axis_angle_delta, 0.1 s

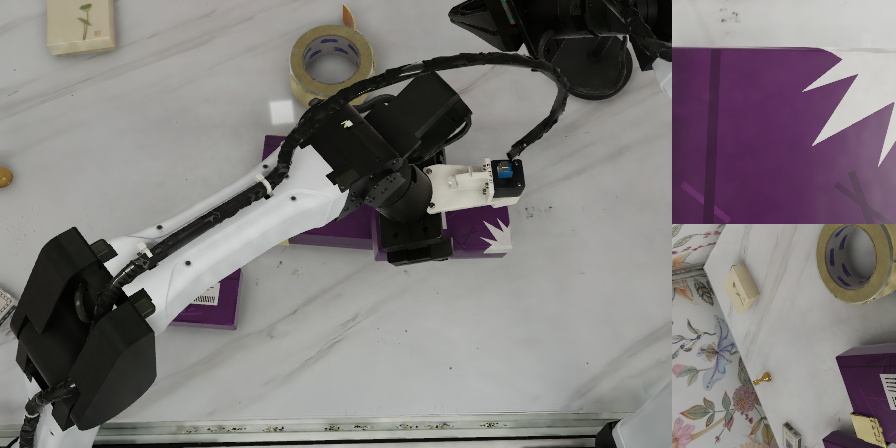R 427 -129 282, 41 66 -63, -39 -50 -77, 0. L 275 -116 119, 2 -47 -88, -100 -2 -2, 78. Camera -1 5 851, 35 -1 -94, -2 -100 0

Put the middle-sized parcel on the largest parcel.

right position: 0.0 0.0 0.0; rotation: 0.77 -0.07 0.64 0.1
left position: 1.7 3.4 4.0; rotation: -0.53 -0.25 -0.81 3.7; gripper: 6.6
